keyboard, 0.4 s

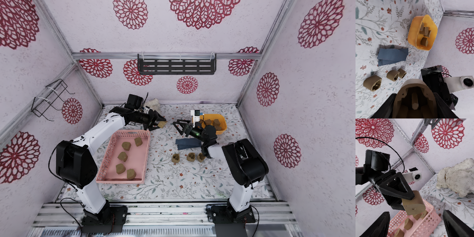R -2 575 450, -88 -15 46, 26 65 72, 71. L -90 586 456, 79 58 19, 51 -80 31, 45. Camera 799, 0 77 64, 100 0 0

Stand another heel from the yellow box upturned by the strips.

R> d7 f10 s25 k15 q4 j4 L> a5 f22 s34 i10 q2 j14 x14
